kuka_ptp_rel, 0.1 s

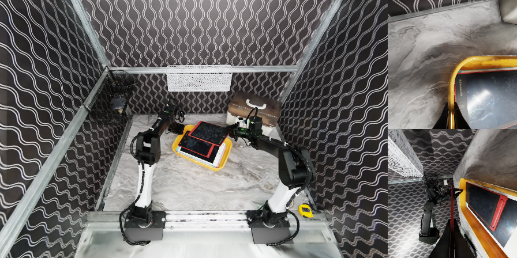R joints 7 102 61 17 -53 73, 441 -114 191, 44 86 -25, -15 -20 -97, 5. L joints -12 136 118 -54 17 11, 513 149 66, 22 -33 -92, -46 -86 20, 9. Camera -133 59 897, 63 0 -77, 0 -100 -1

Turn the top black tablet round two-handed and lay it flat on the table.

R: PTP_REL {A1 0.85, A2 -5.61, A3 -5.89, A4 3.35, A5 7.26, A6 3.23}
R: GRIP(0.0)
L: PTP_REL {A1 -0.03, A2 -0.08, A3 -0.13, A4 0.04, A5 -0.01, A6 -0.03}
L: GRIP(0.0)
